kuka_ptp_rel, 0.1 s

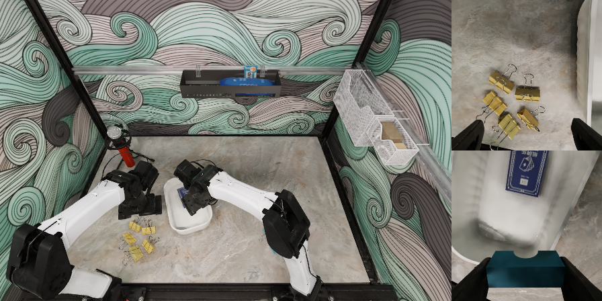R joints 52 114 98 -57 4 15, 285 42 122, 23 18 -96, 60 -80 -1, 66. L joints -20 83 62 -64 -8 -31, 252 238 117, 14 10 -98, 19 -98 -8, 93. Camera -134 -60 893, 66 0 -75, 0 -100 0

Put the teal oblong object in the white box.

R: PTP_REL {A1 0.33, A2 1.34, A3 1.92, A4 -0.44, A5 -0.09, A6 -0.35}
R: GRIP(24.9)
L: GRIP(93.5)
